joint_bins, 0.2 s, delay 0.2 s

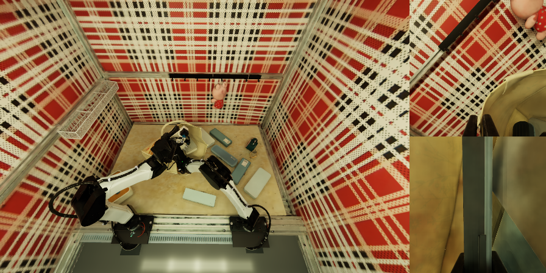R joints 51 139 90 37 19 76, 458 165 100, 84 50 -21, -2 -36 -93, 19. L joints -40 83 53 36 -33 48, 397 87 338, 99 -14 7, -5 -71 -71, 5. Camera -121 -65 895, 64 0 -77, 1 -100 1

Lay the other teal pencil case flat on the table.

128 110 99 140 126 122 0 128 128 128 128 128 128 0
